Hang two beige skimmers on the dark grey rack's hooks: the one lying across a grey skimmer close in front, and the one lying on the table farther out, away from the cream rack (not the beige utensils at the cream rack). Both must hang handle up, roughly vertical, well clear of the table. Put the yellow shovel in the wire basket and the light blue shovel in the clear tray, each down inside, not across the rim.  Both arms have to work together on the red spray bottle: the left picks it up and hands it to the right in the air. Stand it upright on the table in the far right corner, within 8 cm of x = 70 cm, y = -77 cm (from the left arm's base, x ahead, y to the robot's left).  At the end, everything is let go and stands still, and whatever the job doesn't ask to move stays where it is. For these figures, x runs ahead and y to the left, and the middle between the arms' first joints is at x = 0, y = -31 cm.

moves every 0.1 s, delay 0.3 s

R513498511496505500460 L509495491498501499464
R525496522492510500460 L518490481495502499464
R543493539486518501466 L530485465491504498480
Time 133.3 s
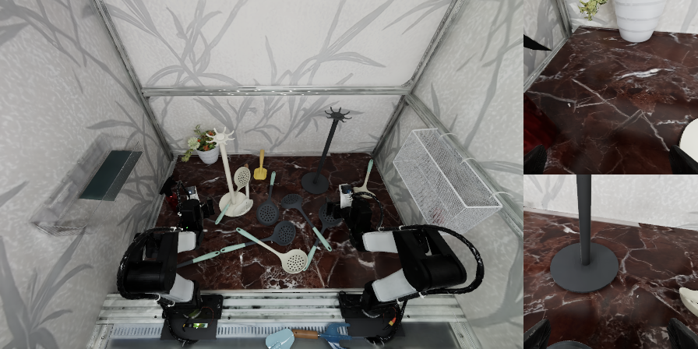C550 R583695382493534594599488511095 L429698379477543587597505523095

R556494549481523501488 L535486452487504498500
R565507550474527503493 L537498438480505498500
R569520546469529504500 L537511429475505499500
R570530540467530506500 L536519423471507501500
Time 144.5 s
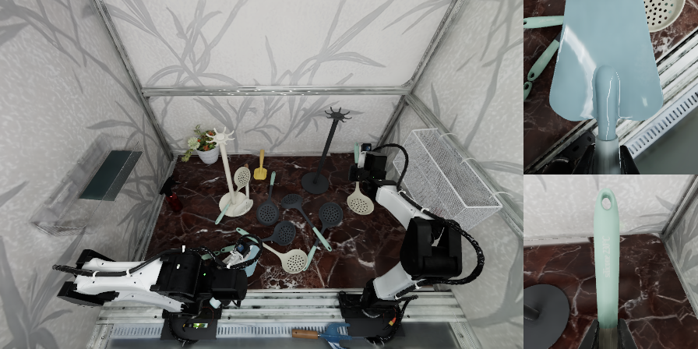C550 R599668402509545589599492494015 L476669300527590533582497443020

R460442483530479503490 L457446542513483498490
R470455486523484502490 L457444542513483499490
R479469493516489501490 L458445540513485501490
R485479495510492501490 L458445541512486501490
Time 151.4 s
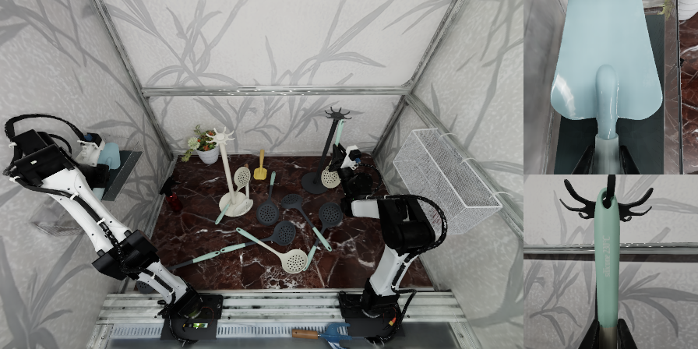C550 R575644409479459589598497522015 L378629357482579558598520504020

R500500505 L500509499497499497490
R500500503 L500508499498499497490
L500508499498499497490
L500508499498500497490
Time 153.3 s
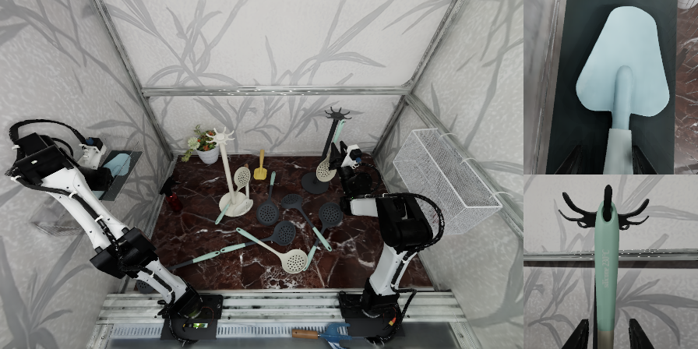C550 R575642410480455587598498522033 L377634356484583554599516504038

R505502452493498497500 L516446493521503504500
R494508445487495495500 L529444493523502505500
R482518443482492492500 L542440494525501506500
R465534447473489488500 L555450500526497507500
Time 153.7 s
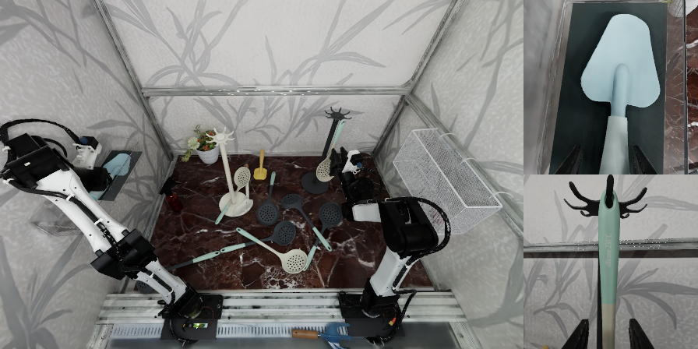C550 R575646401479462590597499522033 L378628354486579559599513506039

R451549450466485485500 L558461507527493507500
R442563455461483481500 L554484517526491506500
R441577457458484479500 L539494522526486507500
R441585457456484475500 L520511527526482507500
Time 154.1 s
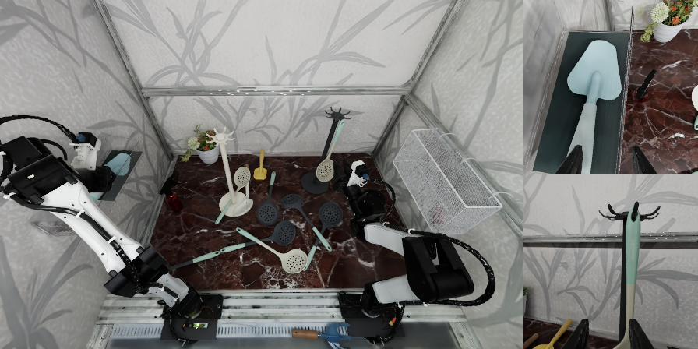C550 R567645383469476592595498532033 L396620350485569571599512508039

R443583456457485473500 L508519530528479507500
R447570454462485472500 L496527530530476508500
R450561452465485472500 L491527530532475508500
R453562451466485470500 L486525529534475508500
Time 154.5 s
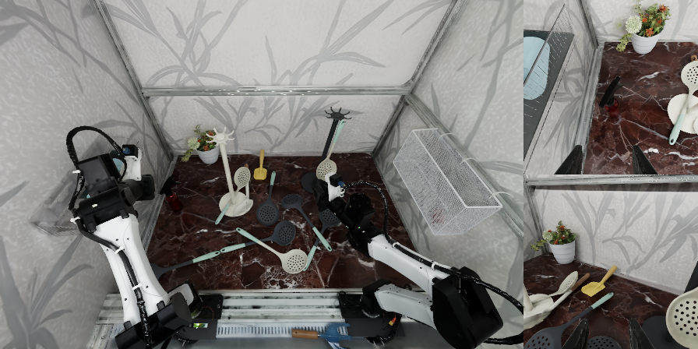C550 R544663369448518584585497553033 L414636354481562576598512515039

R455564450467485469500 L484522528536475508500
R457561447469486468500 L484520526536475508500
R458557446471486468500 L485517524536476507500
R464549449474488471500 L486513521536478506500
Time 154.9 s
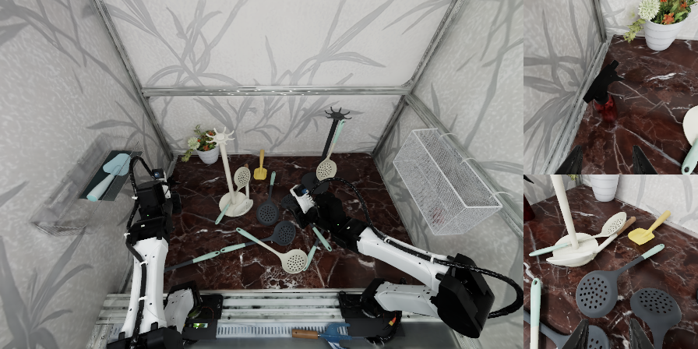C550 R523677355443556560570496571033 L416664360466553577594514532039

R472543454477489473500 L487511519535479504500
R487532465483493479500 L489503515533482503500
R496523473487495483500 L491493514532484502500
R506514482491498489500 L491476513532487502500
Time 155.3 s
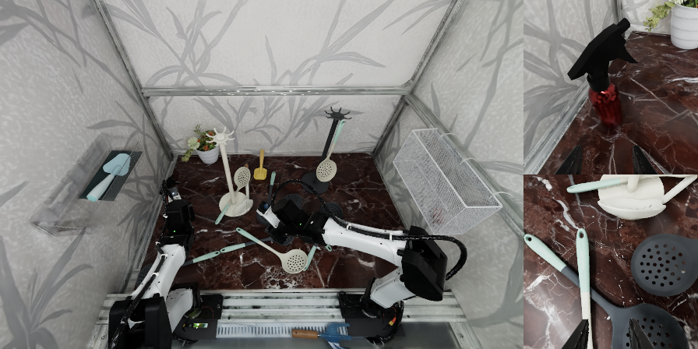C550 R505692340455582534556497583033 L416689363450543575586517548039

R508507489494499493500 L493470511529490501500
R509504493496500496500 L494465508525492500500
R507502494497500497500 L495465507521495500500
R505502495497500498500 L497470506517496500500
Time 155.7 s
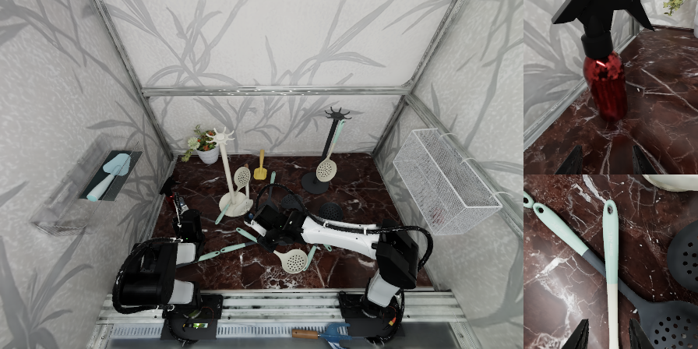C550 R502697335464590525552497585033 L415698364441534574581513558039

R504501495497500498500 L497476504513497500500
R503501496 L498480503511497500500
R502500498 L498483503509498500500
L499485503508498500500
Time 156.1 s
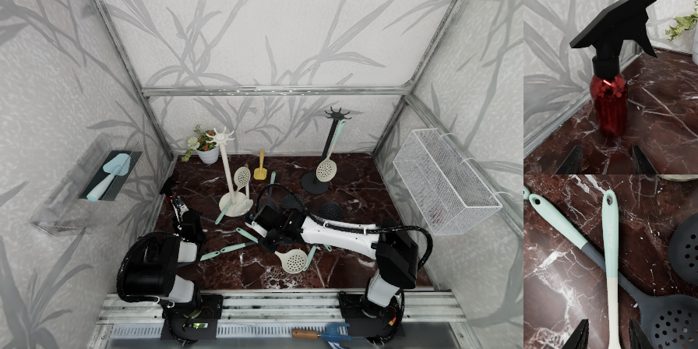C550 R503698334466591524553497585033 L414694365439526575579507561039

L499489502506499500500
L500492502504499500500
L500495501
L500498501
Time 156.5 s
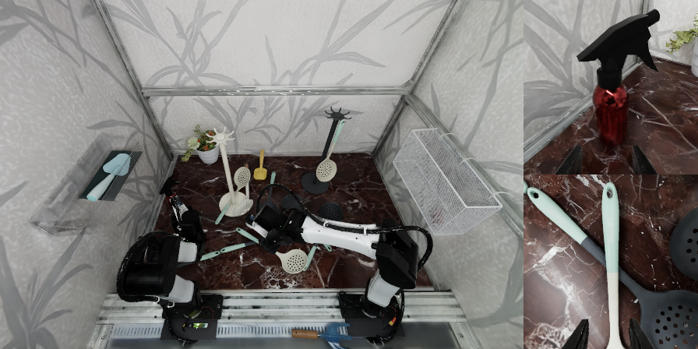C550 R504698333467592523553498585033 L413691366438521575578503563039

hold
hold
hold
hold
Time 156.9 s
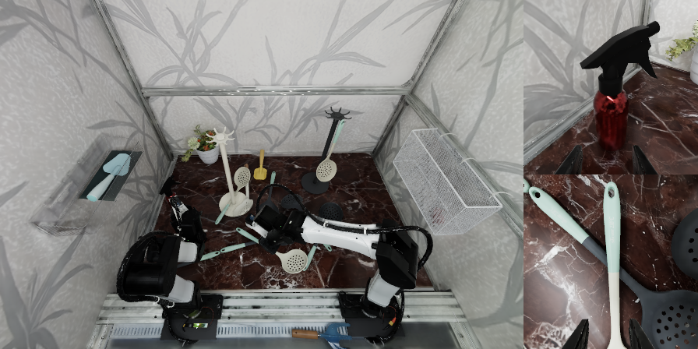C550 R504698333467592522552498585033 L413690366438520575577502563039

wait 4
R496507505 L498500502500500500535
R492515509501499501500 L497500503500500500535
R486525513 L492504510500500500519
R483532516501497501500 L486507517
R483531516501497501500 L480511526
R483527514501497502500 L478511531
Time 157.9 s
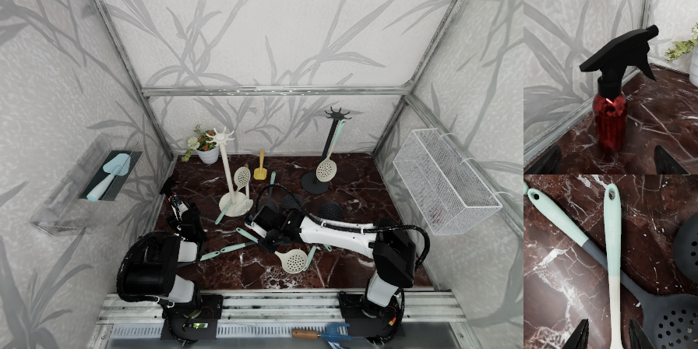C550 R502701334467592522552499585033 L413689367437519575577501564073

R485519511502498502500 L480508532501504501500
R486515509502498503500 L482507530501504501500
R490511507502498502500 L486506525500505501500
R493509506 L488505523500504501500
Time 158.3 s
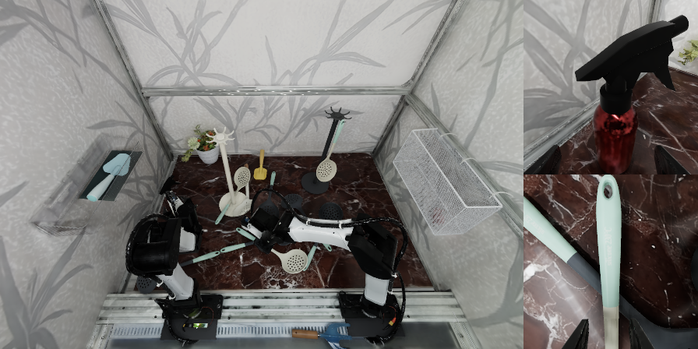C550 R498711338467592521551499586033 L405693375435521573575501566073

R496505504 L492505516499504501500
R497503503 L495507512499503501500
R498502502 L498507506498503501500
R499502502 L499507503498502501500
